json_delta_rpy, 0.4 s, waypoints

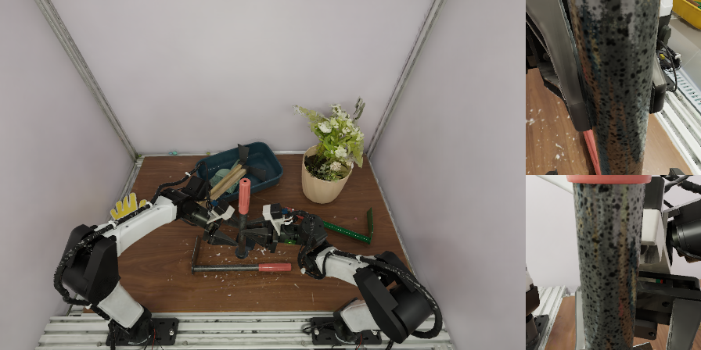R 215 -12 244, 8 99 12, 99 -6 -11, 22. L 220 15 198, -35 -89 -30, -94 34 9, 56. Camera -127 -70 883, 65 1 -76, 0 -100 -1

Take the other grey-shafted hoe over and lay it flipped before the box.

{"right": {"position": {"x": -3.7, "y": -2.8, "z": 21.7}, "rotation": {"roll": 3.5, "pitch": -5.0, "yaw": -0.8}, "grip": 0.00}, "left": {"position": {"x": -5.4, "y": -14.7, "z": 5.8}, "rotation": {"roll": -3.0, "pitch": -0.2, "yaw": -0.6}, "grip": 0.62}}
